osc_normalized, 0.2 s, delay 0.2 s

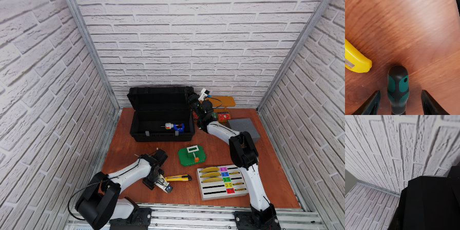R 610 28 311, 81 50 30, 33 3 -94, 7. L 163 203 29, 0 1 -100, -83 55 1, 56. Camera -91 82 894, 65 3 -76, 3 -100 -2

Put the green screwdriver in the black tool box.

[0.000, 0.000, 0.000, 0.000, 0.000, 0.000, 0.86, 0.000, -0.002, 0.001, 0.000, 0.000, 0.000, -0.27]
